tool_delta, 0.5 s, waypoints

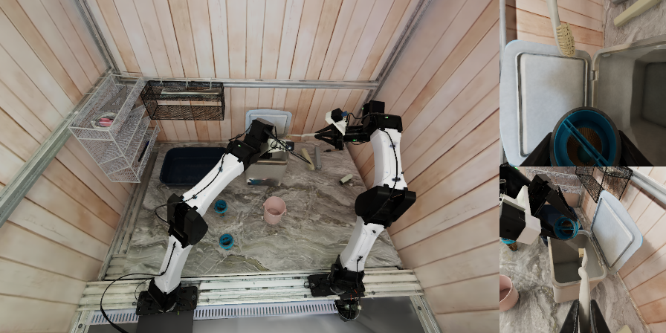R 275 519 565, -85 40 35, 28 -21 94, 9. L 90 575 584, 36 51 78, 4 83 -56, 56. Camera 865, 2 79 62, 100 -3 0

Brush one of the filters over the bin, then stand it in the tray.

R536485533499511488491 L502489500504501497459
